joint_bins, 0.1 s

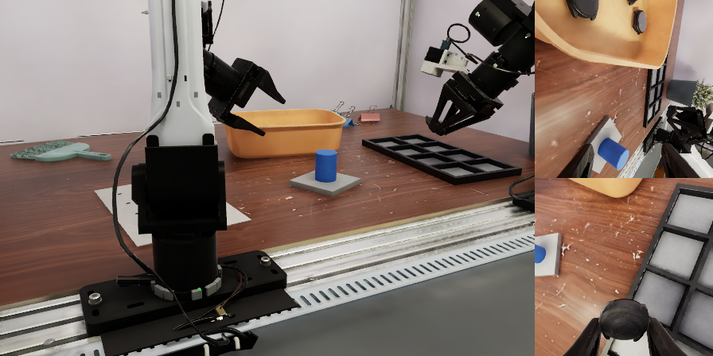R joints 13 40 25 -38 -15 0, 194 -211 84, 49 39 -78, 35 -91 -24, 39. L joints -18 100 61 -23 49 -32, 321 64 106, 6 -81 -58, -1 -58 81, 59. Camera -429 419 266, 86 -41 -32, -43 -90 0

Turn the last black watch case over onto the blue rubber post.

130 133 124 145 119 126 86 131 123 111 155 140 109 165
